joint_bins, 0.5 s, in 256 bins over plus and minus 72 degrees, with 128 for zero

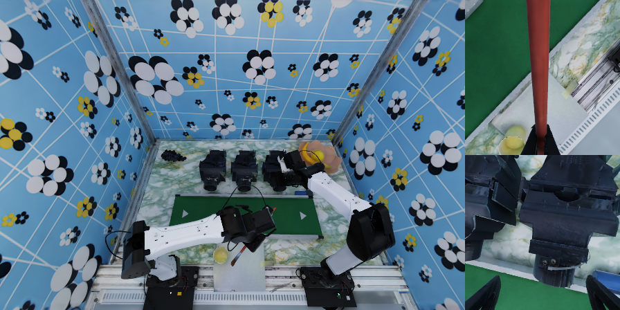R joints 23 94 71 -38 1 13, 379 -154 135, 46 17 -87, 17 -98 -10, 91. L joints -73 84 75 -60 -6 -27, 109 -7 176, 18 -30 -94, -72 -69 9, 7. Camera -105 70 923, 62 0 -78, 1 -100 0

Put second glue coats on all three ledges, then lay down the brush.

127 133 130 127 128 128 254 122 152 119 134 135 127 0
